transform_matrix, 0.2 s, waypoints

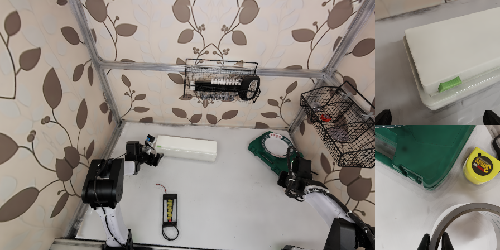R 327 -386 85, 53 -23 -82, -41 -91 0, 11. L 465 272 62, 75 -38 -55, -45 -89 1, 91. Camera -107 63 872, 70 4 -72, 6 -100 1
right matrix: 0.745 -0.405 0.529 0.327 -0.332 -0.914 -0.232 -0.386 0.578 -0.003 -0.816 0.085; gripper: 0.011
left matrix: 0.492 -0.448 0.746 0.465 -0.236 -0.894 -0.381 0.272 0.838 0.011 -0.546 0.062; gripper: 0.091

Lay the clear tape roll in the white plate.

right matrix: 0.749 -0.404 0.525 0.335 -0.331 -0.915 -0.231 -0.382 0.574 0.000 -0.819 0.095; gripper: 0.000
left matrix: 0.491 -0.450 0.746 0.465 -0.237 -0.893 -0.382 0.272 0.839 0.011 -0.545 0.061; gripper: 0.092
